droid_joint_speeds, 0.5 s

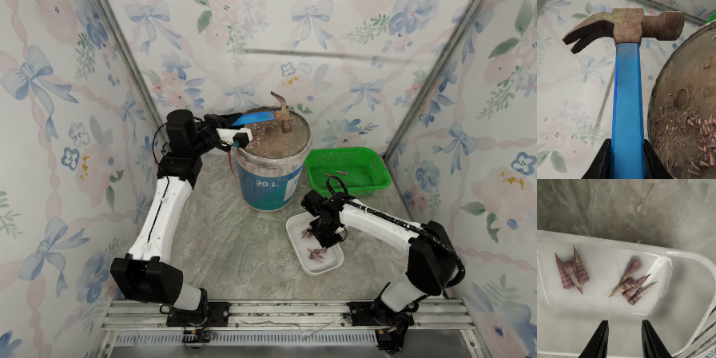R joints 41 94 70 -67 2 103, 219 -124 103, 1 -3 -100, -89 -46 1, 29. L joints -6 85 94 -10 37 75, 430 160 479, 72 -69 -2, -20 -19 -96, 25. Camera -119 78 884, 63 -1 -78, 0 -100 1

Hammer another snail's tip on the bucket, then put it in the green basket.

[0.03, -0.01, -0.05, 0.03, 0.00, 0.07, 0.68, 0.00, 0.00, 0.00, 0.00, 0.00, 0.00, 1.00]
